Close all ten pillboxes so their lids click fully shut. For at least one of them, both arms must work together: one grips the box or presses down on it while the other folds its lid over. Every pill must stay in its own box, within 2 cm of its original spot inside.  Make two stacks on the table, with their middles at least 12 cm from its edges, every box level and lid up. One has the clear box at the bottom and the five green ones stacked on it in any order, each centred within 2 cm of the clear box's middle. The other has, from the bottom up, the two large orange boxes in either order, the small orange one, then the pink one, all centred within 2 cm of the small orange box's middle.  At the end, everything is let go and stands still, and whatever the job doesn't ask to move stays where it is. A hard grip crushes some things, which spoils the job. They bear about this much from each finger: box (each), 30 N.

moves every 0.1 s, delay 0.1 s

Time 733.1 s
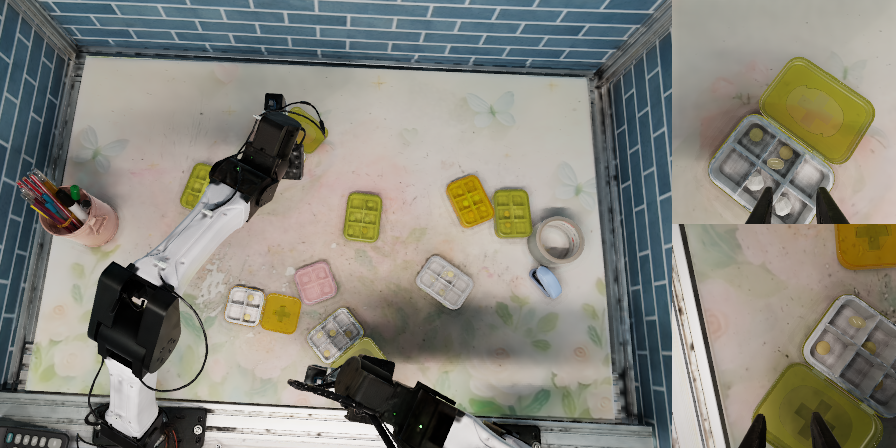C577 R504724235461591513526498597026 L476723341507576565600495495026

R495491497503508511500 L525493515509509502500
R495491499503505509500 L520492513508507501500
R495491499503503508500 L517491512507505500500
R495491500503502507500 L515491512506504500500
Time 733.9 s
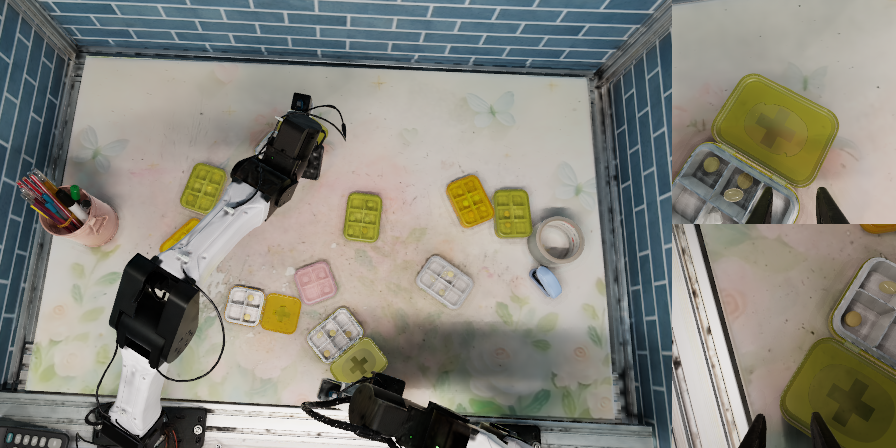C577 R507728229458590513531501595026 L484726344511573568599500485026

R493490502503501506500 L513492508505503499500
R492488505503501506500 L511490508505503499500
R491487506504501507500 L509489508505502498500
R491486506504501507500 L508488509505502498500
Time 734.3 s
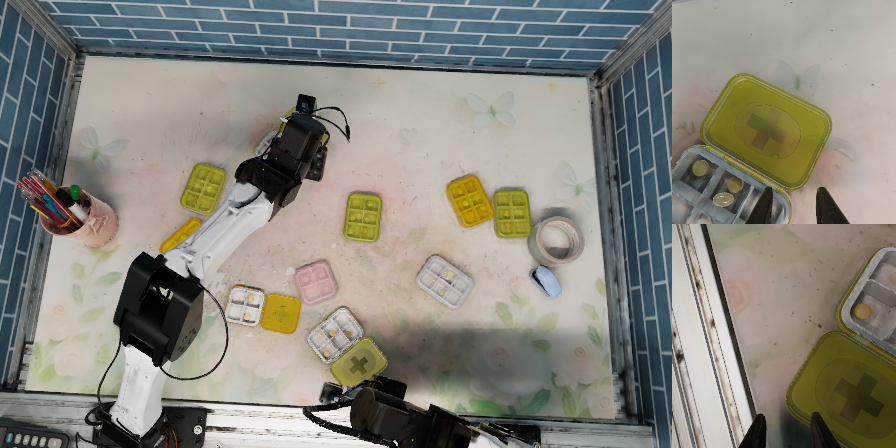C577 R508729228458590513531501595026 L486727344511573568599500483026

R491486506504501506500 L508488509505502498500
R491486506504501506500 L507489508505502498500
R492488505503501505500 L507490507504502499500
R493490504502501504500 L505494505
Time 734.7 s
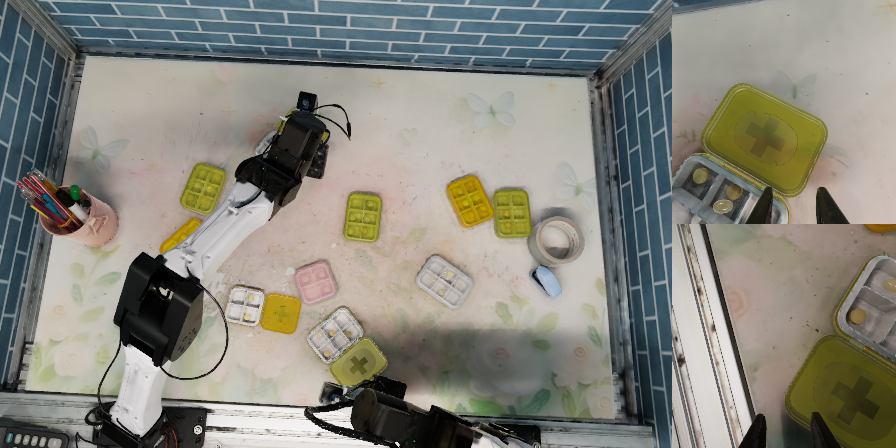C577 R507727229456589514531500595026 L487725346513571569598500482026

R495493503502500503500 L503497502
R496495502
R497495502 L500503498
R498497501 L499503498
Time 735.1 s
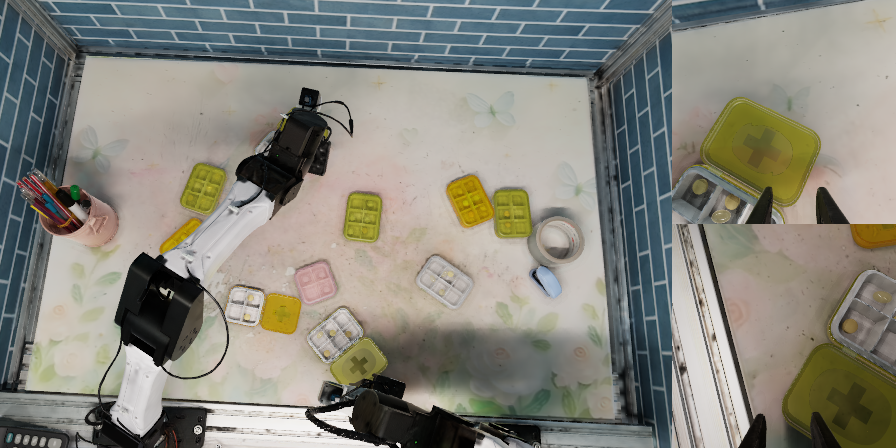C577 R506726229454587516532500595026 L488723347514569571598500481026

R499498500 L499503499
L499503499
L499503499
L499502499
L499502499
L499502499
L499501499
R498507500 L505505505
R496514500500501500500 L511509510
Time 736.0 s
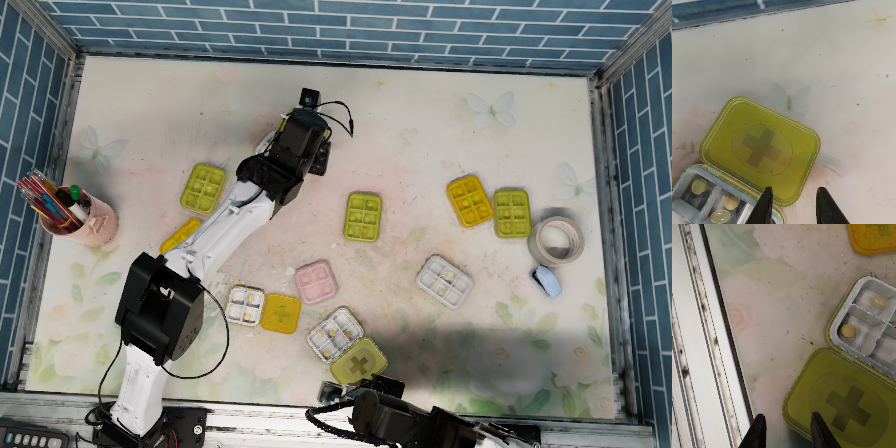C577 R506725229453587516532499595026 L488724347514569571598500481026

R496520500 L516512516499501500500
R500526500 L517512516499502500500
R503524500 L516510514
R503519500 L514508512499502500500
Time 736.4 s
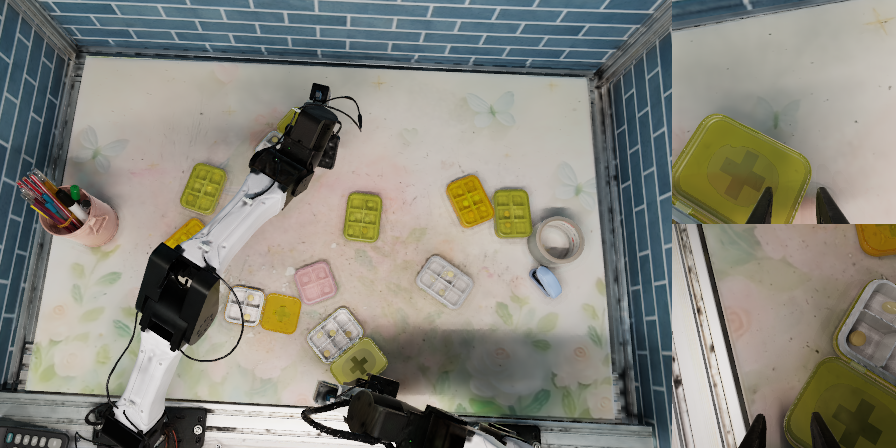C577 R504729230453586517531499595026 L492729352514569571598500480026

R502514500 L511505508
R503511500 L507507503
R505511499 L504508500499502500500
R506511499498501498500 L504508499
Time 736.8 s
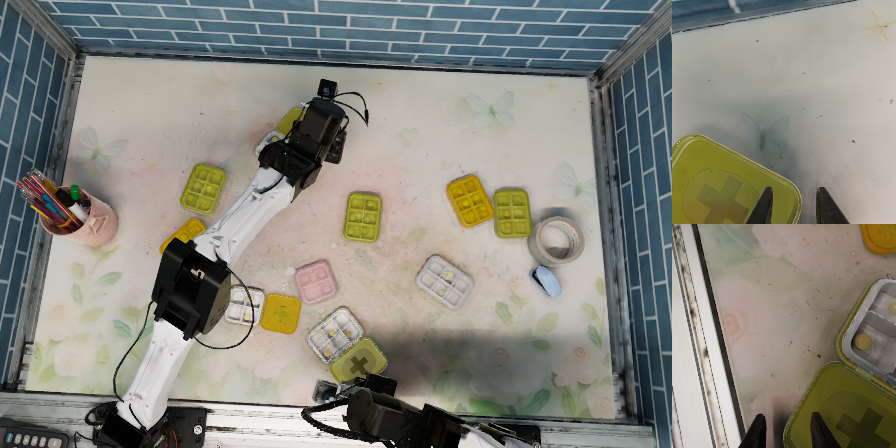C577 R503730230451585517531499595026 L495732355514570570598500480026

R507512498498501497500 L504508499
R508512498498501497500 L504509500
R507510498498501497500 L504510500
R504505499 L503511499
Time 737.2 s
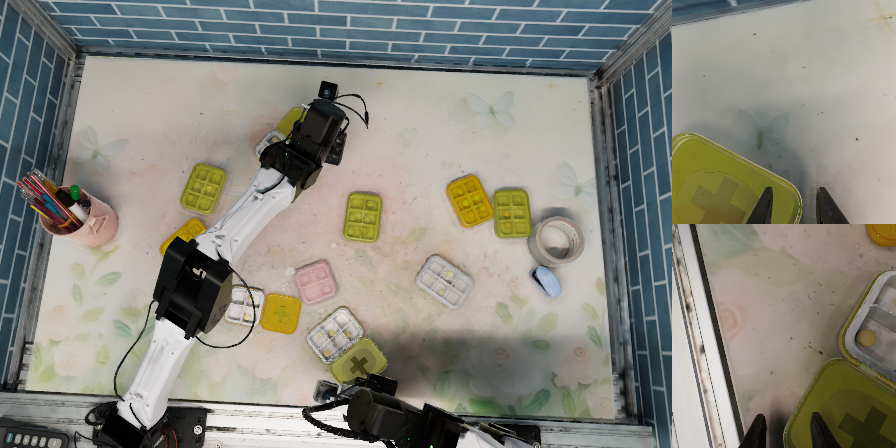C577 R504732230452586517531499595026 L495734356515570570598500479026

R501502500 L503510499
L503507499
L503504499
L503502499
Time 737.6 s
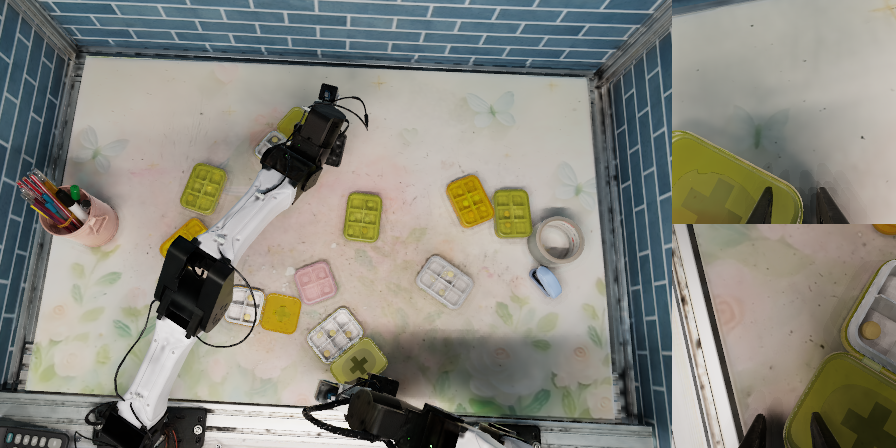C577 R504733229453587517532499595026 L495736355514570570598501479026

L503502499
L503502499
L502502499
L502502499
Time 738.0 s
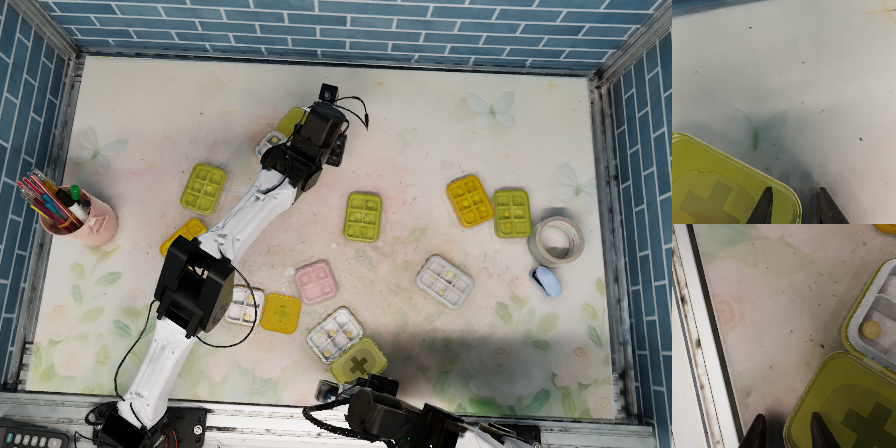C577 R504733229453587516532499595026 L496736356515569570598500479026

L501502498
L501502498
L500502498
L500502498
